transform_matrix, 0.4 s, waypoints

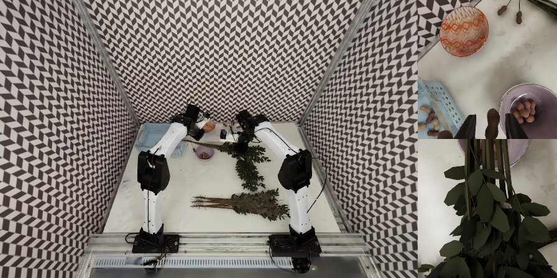R 410 -65 143, 5 35 -94, 98 -20 -2, 78. L 508 126 166, 49 -21 -85, -63 -76 -18, 30. Camera -115 55 888, 63 2 -78, 0 -100 -2
right matrix: 0.192 0.980 0.053 0.410 0.916 -0.198 0.348 -0.065 0.352 -0.018 -0.936 0.143; gripper: 0.078
left matrix: 0.605 -0.629 0.489 0.508 -0.619 -0.757 -0.208 0.126 0.501 -0.177 -0.847 0.166; gripper: 0.030

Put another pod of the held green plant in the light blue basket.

right matrix: 0.191 0.980 0.051 0.410 0.915 -0.196 0.353 -0.065 0.356 -0.021 -0.934 0.142; gripper: 0.074
left matrix: 0.614 -0.636 0.468 0.509 -0.630 -0.752 -0.195 0.127 0.476 -0.175 -0.862 0.151; gripper: 0.017
